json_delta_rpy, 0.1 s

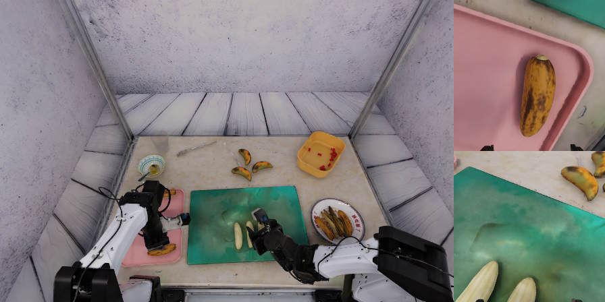R 223 -32 94, 78 43 -45, 51 -86 7, 52. L 170 296 97, -1 1 -100, -92 -39 0, 46. Camera -133 63 888, 66 1 -75, 0 -100 -1

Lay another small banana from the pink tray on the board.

{"right": {"position": {"x": -0.6, "y": 2.2, "z": -0.4}, "rotation": {"roll": 0.0, "pitch": -0.2, "yaw": 0.1}, "grip": 0.61}, "left": {"rotation": {"roll": 0.1, "pitch": 0.0, "yaw": 0.3}, "grip": 0.54}}
